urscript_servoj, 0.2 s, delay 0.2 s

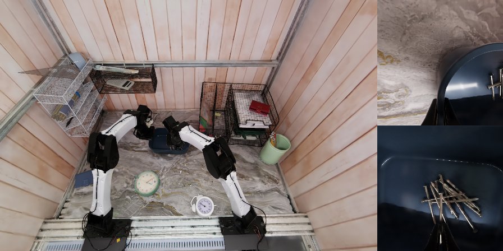R joints 38 131 108 -46 2 36, 419 19 54, 30 20 -93, 6 -98 -19, 2. L joints -14 131 111 -60 9 -12, 461 161 54, 12 -18 -98, -6 -98 18, 5. Camera -119 -63 882, 63 -1 -77, -2 -100 -1
servoj([0.6666, 2.2821, 1.8916, -0.8089, 0.0302, 0.6296]) # right
rq_move(249) # right
servoj([-0.2473, 2.2813, 1.9301, -1.0470, 0.1540, -0.2116]) # left
rq_move(239) # left

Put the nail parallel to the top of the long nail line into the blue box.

servoj([0.6556, 2.3489, 1.8698, -0.6947, 0.0162, 0.6042]) # right
rq_move(255) # right
servoj([-0.2516, 2.2855, 1.9284, -1.0552, 0.1461, -0.2233]) # left
rq_move(255) # left
